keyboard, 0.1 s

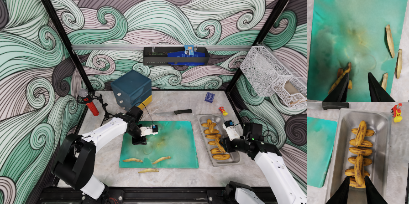R 386 690 301, -11 86 50, 98 1 19, 36. L -51 721 329, 39 92 2, 14 -3 -99, 41. Camera 799, 0 76 65, 100 0 0

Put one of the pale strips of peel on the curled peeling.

L> d10 r2 s10 k1 q1 j2
